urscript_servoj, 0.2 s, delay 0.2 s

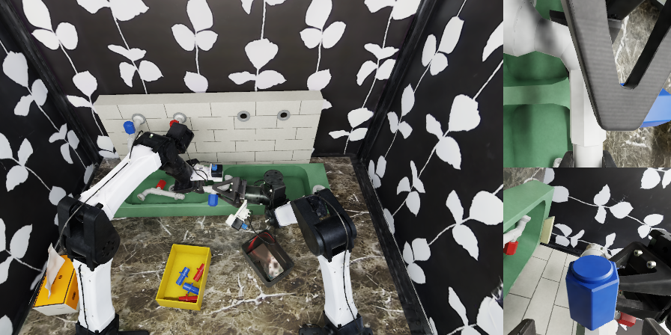R joints 25 121 61 61 -60 -110, 392 24 183, 13 99 2, -35 3 94, 78. L joints -24 116 114 -71 17 69, 396 80 194, 13 -38 -91, -99 4 -16, 18. Camera -143 -71 889, 67 -1 -74, -1 -100 0
servoj([0.4372, 2.1048, 1.0616, 1.0666, -1.0399, -1.9168]) # right
rq_move(45) # right
servoj([-0.4187, 2.0266, 1.9828, -1.2353, 0.2963, 1.1962]) # left
rq_move(206) # left

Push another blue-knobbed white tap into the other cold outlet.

servoj([0.4372, 2.1072, 1.0680, 1.0640, -1.0384, -1.9192]) # right
rq_move(55) # right
rq_move(255) # left
